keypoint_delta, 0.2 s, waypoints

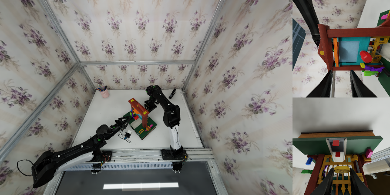R 14 730 456, -29 92 -25, 64 -1 -76, 31. L -136 649 336, 74 -1 67, -1 100 3, 36. Camera 883, 0 76 65, 100 0 0

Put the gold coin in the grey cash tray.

R481530503522499473483499521 L500499500500506500500497500
